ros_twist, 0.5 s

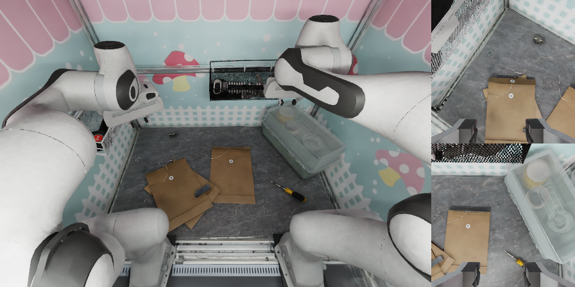R 423 -239 457, 10 -2 -99, 0 -100 2, 39. L 359 324 420, 6 9 -99, 55 -83 -4, 42. Camera -127 37 887, 63 0 -78, 0 -100 -1

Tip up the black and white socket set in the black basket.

right_twist: {linear: {x: 0.118, y: 0.077, z: 0.075}, angular: {x: -0.01, y: -0.07, z: -0.01}}
right_gripper: {position: 0.018}
left_twist: {linear: {x: 0.025, y: 0.043, z: 0.071}, angular: {x: 0.06, y: -0.06, z: 0.52}}
left_gripper: {position: 0.026}
